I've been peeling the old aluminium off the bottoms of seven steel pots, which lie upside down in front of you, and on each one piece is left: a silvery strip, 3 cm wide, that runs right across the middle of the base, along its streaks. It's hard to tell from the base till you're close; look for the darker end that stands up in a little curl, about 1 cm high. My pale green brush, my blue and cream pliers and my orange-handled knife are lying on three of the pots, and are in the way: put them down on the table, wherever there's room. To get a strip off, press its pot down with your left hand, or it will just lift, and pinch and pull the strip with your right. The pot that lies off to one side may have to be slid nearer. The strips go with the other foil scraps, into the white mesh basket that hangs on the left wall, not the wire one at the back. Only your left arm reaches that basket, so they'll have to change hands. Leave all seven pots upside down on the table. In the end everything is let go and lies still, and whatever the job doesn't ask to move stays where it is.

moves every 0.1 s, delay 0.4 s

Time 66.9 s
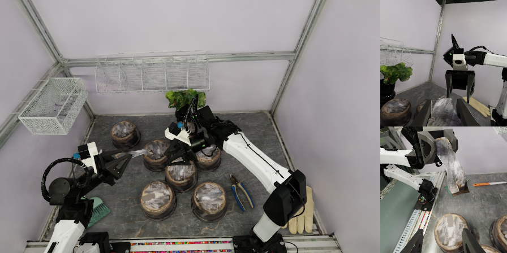C549 R477647341412538472479522595050 L449632336581480555552482417032

R515527489506496481500 L475504511490488506490
R517529489507496479500 L473502511491487506490
R519531490507496477500 L470506514489486506490
R516525492506496481500 L474507513490488504490
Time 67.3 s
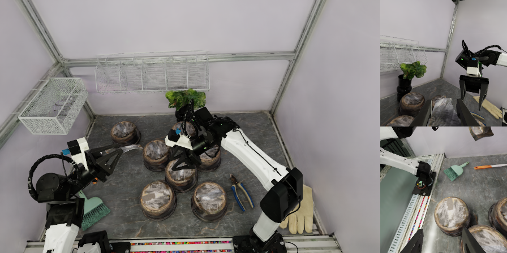C549 R481655340421555472480521596050 L439629340570489570568481429032

R517528492506496479500 L471504514490486505490
R520530492507496477500 L468504514490484506490
R517525493506496481500 L471504513491486504490
R519527492507496479500 L467503514491484505490
